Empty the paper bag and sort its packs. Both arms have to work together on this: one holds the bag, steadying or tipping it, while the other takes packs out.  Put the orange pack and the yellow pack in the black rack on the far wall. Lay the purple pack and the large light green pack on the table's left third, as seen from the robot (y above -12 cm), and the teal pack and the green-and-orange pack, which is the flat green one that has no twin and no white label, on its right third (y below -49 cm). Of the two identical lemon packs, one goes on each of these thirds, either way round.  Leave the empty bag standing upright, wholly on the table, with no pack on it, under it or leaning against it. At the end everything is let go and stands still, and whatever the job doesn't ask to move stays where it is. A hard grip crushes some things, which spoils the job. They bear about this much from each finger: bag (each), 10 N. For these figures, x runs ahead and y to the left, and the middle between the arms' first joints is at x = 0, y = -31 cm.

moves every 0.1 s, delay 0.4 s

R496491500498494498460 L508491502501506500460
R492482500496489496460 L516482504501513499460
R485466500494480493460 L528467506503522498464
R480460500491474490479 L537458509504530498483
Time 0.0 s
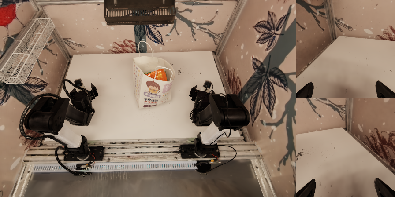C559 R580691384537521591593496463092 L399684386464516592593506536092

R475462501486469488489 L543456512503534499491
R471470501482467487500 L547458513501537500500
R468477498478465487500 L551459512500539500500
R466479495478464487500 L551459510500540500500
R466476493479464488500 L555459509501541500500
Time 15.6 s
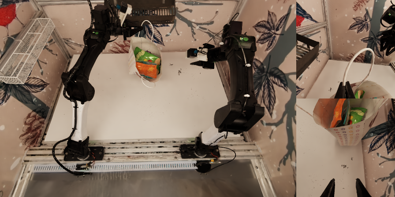C559 R547632384440568543498445583033 L490614423599506516516498401003

hold
hold
hold
hold
hold
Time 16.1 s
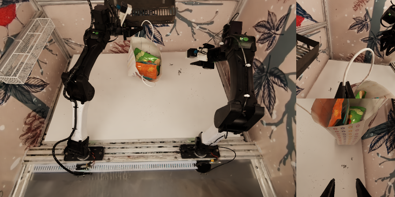C559 R547632384440568543498445583033 L490614423599506516516498401003

hold
hold
hold
hold
R487500499498502498500 L500507500
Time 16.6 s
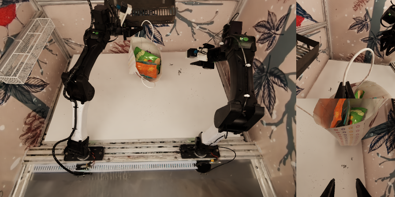C559 R547632384440568543498445583033 L490614423599506516516498401003

R474500498496503496500 L500513500
R455501496494506493500 L499522497501500500500
R447499496493509491500 L499520491504500500500
R446498498494513490500 L498508482508500500500
R450498503495516490500 L499509482509500501500
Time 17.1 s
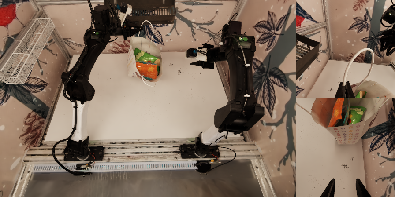C559 R545633384441569542497446584033 L490616424599506516516498401003

R457506510495517492500 L500509485508500502500
R461517515495516494500 L502510488507500502500
R467523518497514496500 L502510494504500502500
R468521519500511498500 L502510497
R471519519502508499500 L501510500
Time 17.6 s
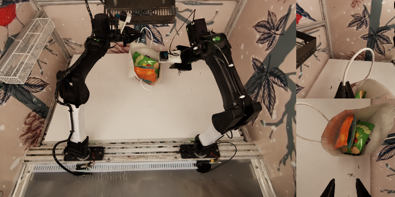C559 R519633379449578536490454588033 L489621419599504516516504401003

R473519518502507500500 L501511500498499502500
R479515516502505501500 L501510500498499502500
R483511514503504501500 L501511500497499502500
R488505513503504501500 L501511500497499502500
R491502510503503501500 L501510501496499502500
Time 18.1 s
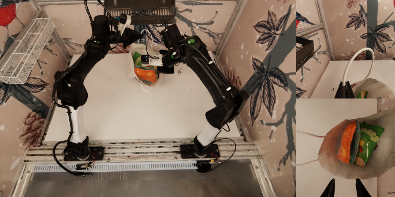C559 R506642381458584535495459591033 L489621417599503515515510402003

R494501509502502501500 L501510501496499502500
R495501508 L500510502496499502500
R495502507 L500510502495499502500
R495502507 L500510502496499501500
R496502506 L500509503496500501500
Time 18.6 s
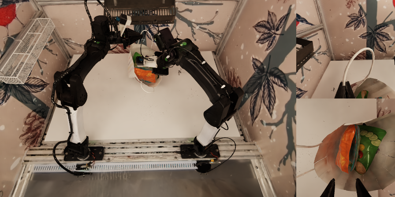C559 R502645383459583537498458591033 L489621416599503515514512402003

R497501504 L501509503496500501500
R498500502 L501509503497500501500
L501508503497500501500
L501508503497500501500
L501507503
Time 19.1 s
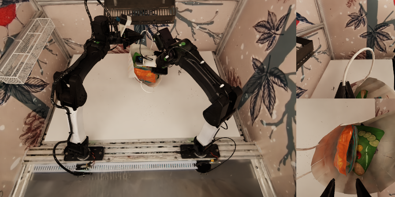C559 R501646384459583538499457590033 L489621416599504516515511402003

L501507503
L501506503
L501506503
L501505503
L501505503
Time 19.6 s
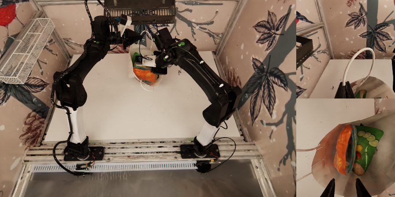C559 R500646385459582539499457590033 L489621416599505516515510402003

L501505503
L501505502
L500505502
L501505502
L501504502
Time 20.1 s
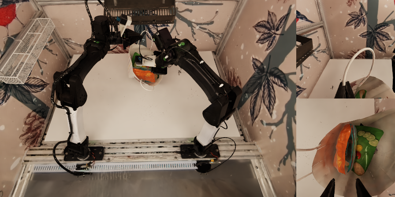C559 R500646385459582539499457590033 L489621416599505516515509402003

L500504501
L500504501
L500504501
L500504501
L500504500
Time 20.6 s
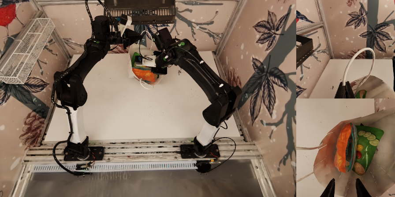C559 R500646385459583539499457590033 L489622416599505516515510402003

L500503500
L500503500
L500503500
R495508502 L500503500
R489516504 L500503500
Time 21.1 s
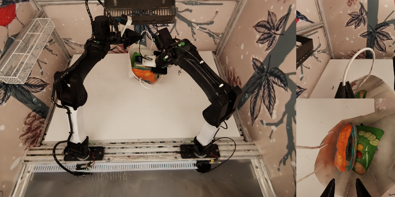C559 R500646385459583539499457590033 L489622416599505516515510402003

R483526507 L500503500
R480534510 L500503500
R481533513 L500503500
R482527515 L500503500
R485521515502502502500 L500503500
R488519514502502502500 L500502500
R491519512
R492518511
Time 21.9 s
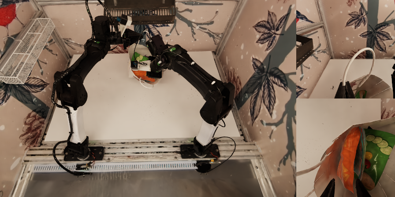C559 R494656386459584537497459591033 L489622416599505516515510402003

R493516508
R494515507
R496516505
R497516504
R499516503
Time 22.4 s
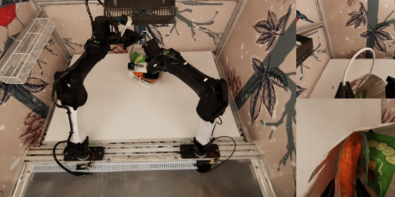C559 R490662390458583538499457590033 L489622416599505516515510402003

R501516502498501498500
R502516501498501498500
R502516501498501498500
R503515501498502497500
R504515500497501497500
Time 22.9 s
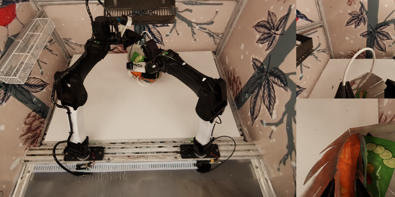C559 R488662392457581540499455590033 L489622416599505516515509402003

R504514498497501497500
R504513498497501497500
R504512497496501497500
R506511497496501497500
R506511497496501497500
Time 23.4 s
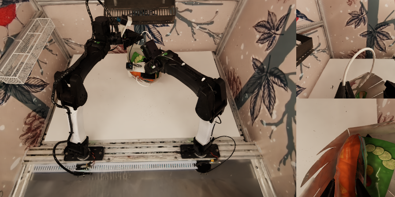C559 R487663392456580541500454589033 L489622416599505516515509402003

R505511496496501497495
R505511496496501497495
R505511495496501497494
R505511495496501496494
R505511495496501496494
R507511495496501496494
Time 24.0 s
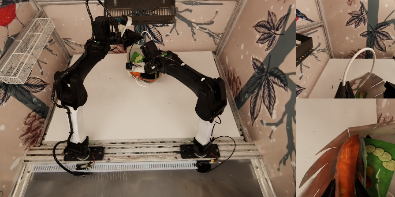C559 R486663393455579541500454589030 L489623417599505516515509402003

R507511496496501496494
R507511496496501496494
R507510497497500496494
R507509497497500496494
R507508498497500496494
